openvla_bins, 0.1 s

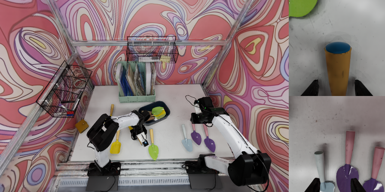R 346 163 811, 1 33 95, 100 -2 0, 40. L -36 301 867, 6 74 67, -87 36 -32, 48. Camera 880, 0 -64 -77

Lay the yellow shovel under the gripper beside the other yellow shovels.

128 128 128 128 128 128 105 128 128 128 128 128 128 127
